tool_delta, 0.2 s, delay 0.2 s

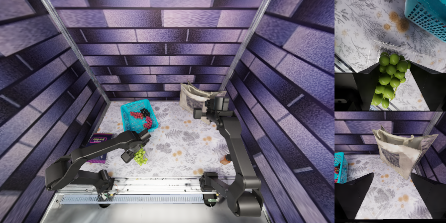R 240 490 407, 0 61 79, 100 1 -1, 86. L -201 704 238, -9 99 15, 64 -5 77, 56. Camera 795, 0 77 64, 100 0 0

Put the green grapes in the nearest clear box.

R500500500500500500501 L497497529498498501493
